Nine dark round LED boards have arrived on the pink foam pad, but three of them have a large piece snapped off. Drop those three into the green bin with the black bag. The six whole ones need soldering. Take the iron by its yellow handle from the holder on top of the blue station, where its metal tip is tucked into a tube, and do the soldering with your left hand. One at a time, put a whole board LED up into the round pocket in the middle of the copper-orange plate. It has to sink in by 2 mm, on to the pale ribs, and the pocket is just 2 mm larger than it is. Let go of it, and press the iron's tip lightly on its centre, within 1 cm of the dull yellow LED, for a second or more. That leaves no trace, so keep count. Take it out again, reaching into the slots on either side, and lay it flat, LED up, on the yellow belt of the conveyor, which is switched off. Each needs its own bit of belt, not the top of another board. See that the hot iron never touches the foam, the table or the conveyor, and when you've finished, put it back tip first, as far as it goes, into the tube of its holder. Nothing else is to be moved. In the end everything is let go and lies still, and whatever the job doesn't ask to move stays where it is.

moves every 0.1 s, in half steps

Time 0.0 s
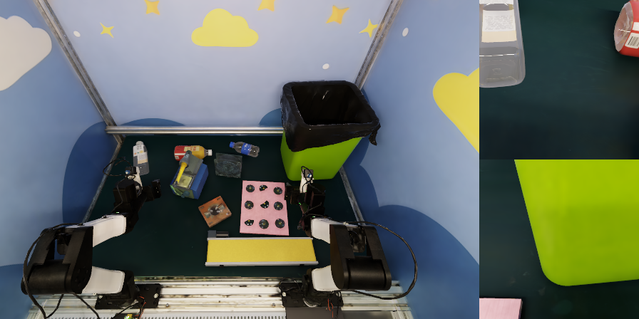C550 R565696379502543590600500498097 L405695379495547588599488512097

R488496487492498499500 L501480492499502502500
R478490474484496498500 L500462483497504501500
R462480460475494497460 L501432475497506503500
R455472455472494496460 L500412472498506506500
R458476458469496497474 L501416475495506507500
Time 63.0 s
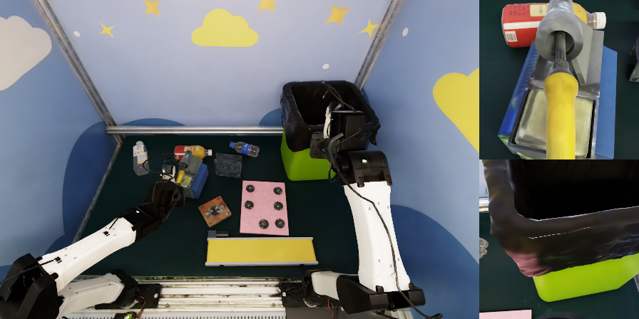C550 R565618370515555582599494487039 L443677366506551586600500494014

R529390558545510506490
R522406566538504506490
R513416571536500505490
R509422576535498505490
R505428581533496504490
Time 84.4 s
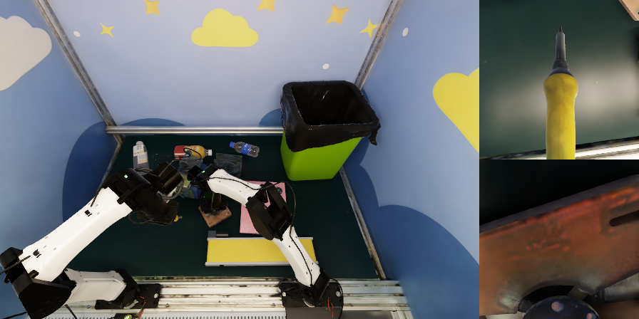C550 R477713355502600499597499525039 L443668327503599514599499483014

R497504501
hold
hold
R498502499
R499504497
R501504498
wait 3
R499498504
R497496507
R496496509
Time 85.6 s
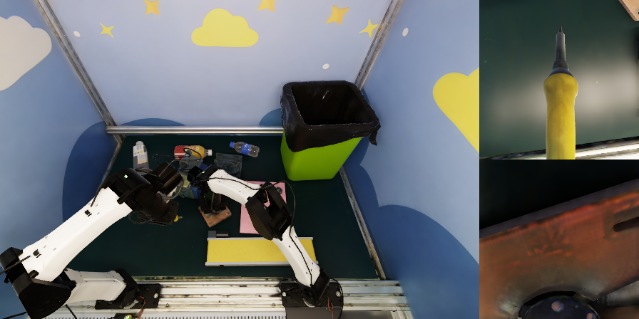C550 R477714355501600499597499525039 L443668327503599514599499483014

R495498513
R495498513
R495498513
R496498511
R496498511
R496498511
R496498511
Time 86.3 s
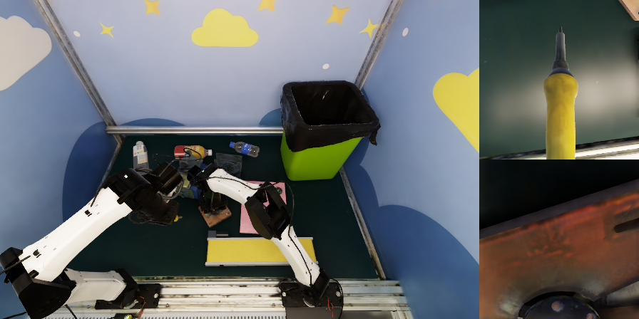C550 R477714355502600498597499526039 L443668327503599514599499483014

R496498511
R496498509
R497498507
R497498503
R497498503
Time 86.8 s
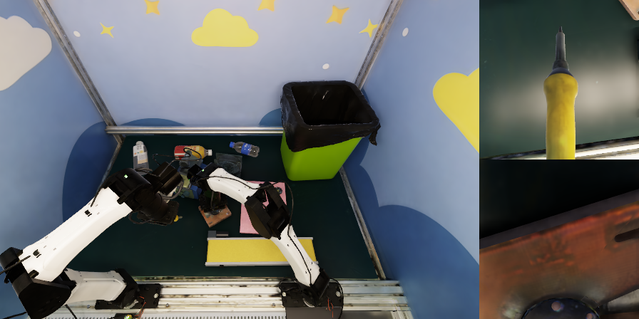C550 R476714356501600498597499525039 L443668327503599514599499483014

hold
hold
hold
R499498502501500498520
R499498502501500498520
R500498500501500498514
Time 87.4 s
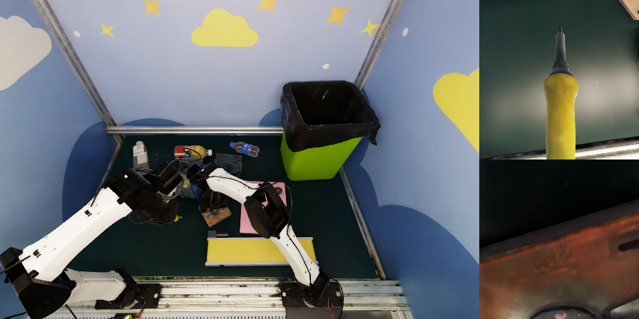C550 R476714357501600499597499525057 L443668327503599514599499483014

R503494497
R504494495
R504494495
R505472498
R506450500
R518442509495490513500
R530448516489480524500
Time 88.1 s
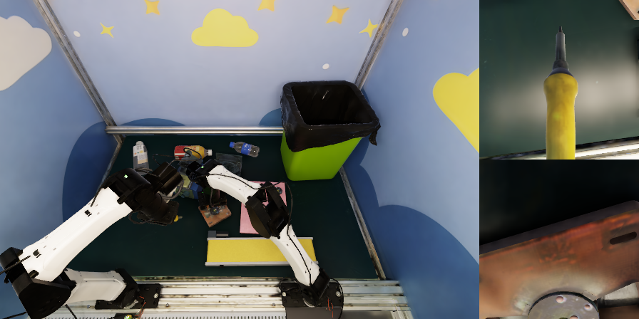C550 R476710358500600498596501527057 L443668327503599514599499483014

R548454520483472532500 L522502510
R549450523482466540500 L543504521
R535450515486464542500 L569506533
R519454507489464541500 L587506542
R511458500490464539500 L592504546
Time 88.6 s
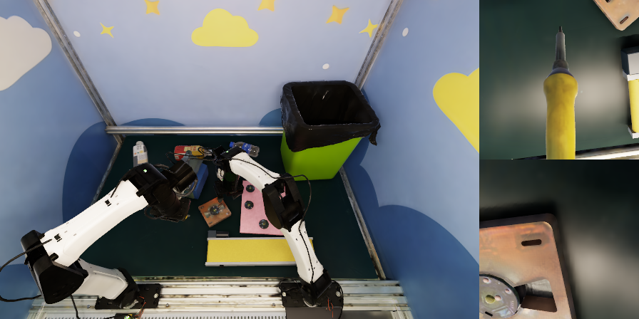C550 R488706366484598487590520538057 L452670331502599512598500482014

R505462493491470535500 L586504543506496496490
R500464489491474529500 L575506539505496498490
R500466489493480523500 L563506532
R500466489495486519500 L554506527
R497468492495488518500 L545504523
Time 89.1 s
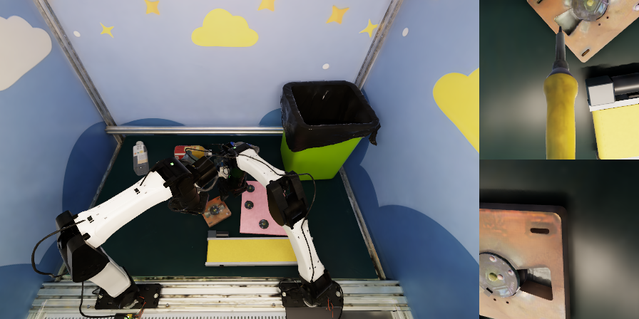C550 R490705366476595481583530547057 L464673337502599513598500483014

R494468493498492516500 L533500515
R492470493499494515500 L527502513
R490472492499496513500 L525502512
R490474492498496512500 L527504513
R490474492498498510500 L529504513
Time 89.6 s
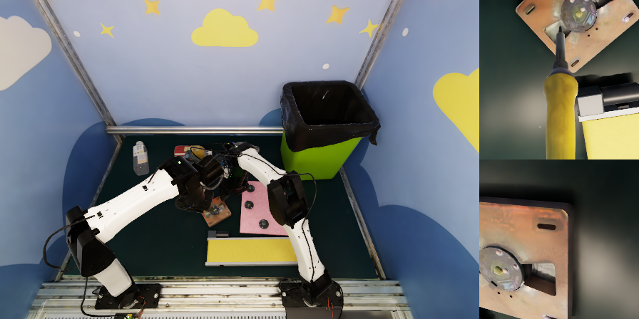C550 R490704366473594479580534549057 L468674339502599513599500483014

R492476493499498508500 L530504511
R494478498502500507500 L530502511
R496480500502500505500 L524502509
R497488501 L519500507
L516500504
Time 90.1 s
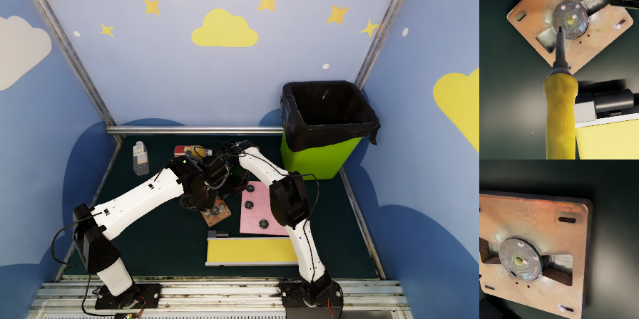C550 R489700365470593479579537550057 L470675341502599513599500483014

R502504501 L514498503
R502504501 L514498503
R502504501 L514498503
R502504501 L510500502
R502504501 L506500502
